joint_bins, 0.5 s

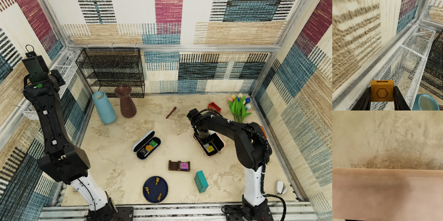R joints 29 117 83 -53 18 93, 367 -166 28, 18 -25 -95, -91 -42 -6, 31. L joints 27 106 127 -45 -7 -4, 463 556 406, 74 52 -43, 57 -82 0, 31. Camera -108 54 875, 63 0 -77, -1 -100 -1

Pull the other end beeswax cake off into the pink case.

128 127 127 129 129 128 0 128 123 115 134 127 128 0
